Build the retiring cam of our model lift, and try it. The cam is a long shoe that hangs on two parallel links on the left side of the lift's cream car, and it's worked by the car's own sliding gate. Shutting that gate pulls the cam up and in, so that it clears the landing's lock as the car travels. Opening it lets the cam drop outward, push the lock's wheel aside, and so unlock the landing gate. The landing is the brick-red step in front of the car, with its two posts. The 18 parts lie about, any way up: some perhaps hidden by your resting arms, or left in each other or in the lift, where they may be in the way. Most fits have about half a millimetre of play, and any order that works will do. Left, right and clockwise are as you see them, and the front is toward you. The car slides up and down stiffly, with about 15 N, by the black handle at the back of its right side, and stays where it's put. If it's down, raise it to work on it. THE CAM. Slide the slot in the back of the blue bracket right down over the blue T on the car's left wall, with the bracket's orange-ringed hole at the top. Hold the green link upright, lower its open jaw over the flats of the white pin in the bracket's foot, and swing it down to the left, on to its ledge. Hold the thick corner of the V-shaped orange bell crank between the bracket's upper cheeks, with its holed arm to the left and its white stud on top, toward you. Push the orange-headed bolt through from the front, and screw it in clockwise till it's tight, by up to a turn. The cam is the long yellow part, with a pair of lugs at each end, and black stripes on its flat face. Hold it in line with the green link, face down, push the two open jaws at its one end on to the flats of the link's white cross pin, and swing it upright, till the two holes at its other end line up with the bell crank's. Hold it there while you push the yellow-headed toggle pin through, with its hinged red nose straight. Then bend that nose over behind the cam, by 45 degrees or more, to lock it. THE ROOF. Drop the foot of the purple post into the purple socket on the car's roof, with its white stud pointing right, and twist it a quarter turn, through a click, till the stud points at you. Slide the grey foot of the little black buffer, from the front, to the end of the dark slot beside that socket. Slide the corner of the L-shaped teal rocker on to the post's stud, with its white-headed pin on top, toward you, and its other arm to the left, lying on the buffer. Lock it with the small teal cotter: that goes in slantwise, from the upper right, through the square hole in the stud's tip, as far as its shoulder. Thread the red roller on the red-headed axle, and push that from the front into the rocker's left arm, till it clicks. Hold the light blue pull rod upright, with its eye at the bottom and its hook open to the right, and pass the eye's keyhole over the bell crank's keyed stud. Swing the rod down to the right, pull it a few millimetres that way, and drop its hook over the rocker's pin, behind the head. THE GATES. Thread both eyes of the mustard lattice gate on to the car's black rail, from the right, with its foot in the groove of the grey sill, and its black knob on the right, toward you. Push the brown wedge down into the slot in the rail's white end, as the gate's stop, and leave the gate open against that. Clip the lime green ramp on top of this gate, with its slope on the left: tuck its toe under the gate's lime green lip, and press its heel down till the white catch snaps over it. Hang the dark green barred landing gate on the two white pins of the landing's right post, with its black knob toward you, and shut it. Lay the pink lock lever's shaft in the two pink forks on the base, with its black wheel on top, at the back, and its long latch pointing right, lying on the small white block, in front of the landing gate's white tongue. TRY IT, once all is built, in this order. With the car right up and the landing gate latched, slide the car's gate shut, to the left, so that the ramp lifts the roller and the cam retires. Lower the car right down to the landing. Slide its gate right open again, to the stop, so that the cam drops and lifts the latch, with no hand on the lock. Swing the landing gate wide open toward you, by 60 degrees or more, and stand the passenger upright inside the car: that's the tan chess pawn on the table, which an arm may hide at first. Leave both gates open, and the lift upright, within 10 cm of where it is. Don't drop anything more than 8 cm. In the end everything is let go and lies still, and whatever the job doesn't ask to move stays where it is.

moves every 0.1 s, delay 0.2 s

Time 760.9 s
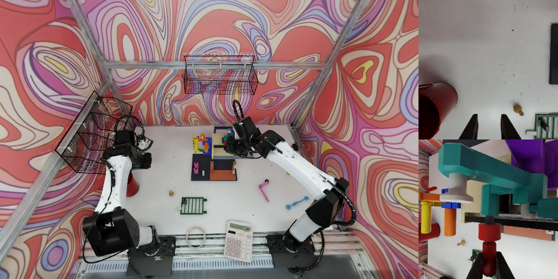C551 R520658367457578545588548502012 L427675357505591540600495501022

R498502516503502499490
R498502516504502499490
R498502516504502500490
R498503517504502500490
